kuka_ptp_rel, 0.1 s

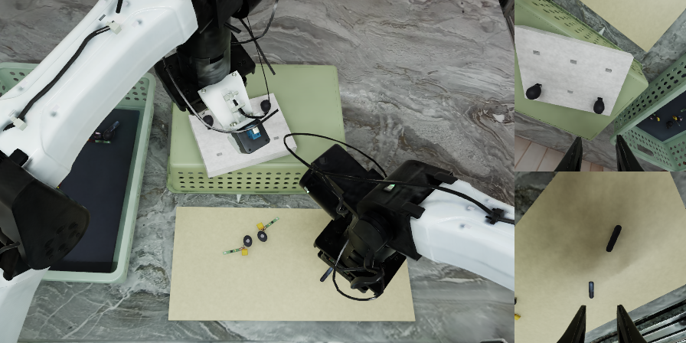R joints 40 84 48 -53 0 82, 172 -158 52, 0 1 -100, -66 -75 -1, 30. L joints -38 132 143 -95 -3 110, 361 35 183, 11 0 -99, -53 85 -6, 31. Camera 4 9 712, 43 -6 -90, -3 -100 6

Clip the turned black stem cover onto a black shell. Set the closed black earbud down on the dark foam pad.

R: PTP_REL {A1 0.50, A2 0.38, A3 -0.05, A4 0.58, A5 -0.04, A6 0.59}
R: GRIP(29.7)
L: PTP_REL {A1 0.05, A2 -0.34, A3 -0.69, A4 0.38, A5 0.08, A6 0.28}
L: GRIP(32.0)
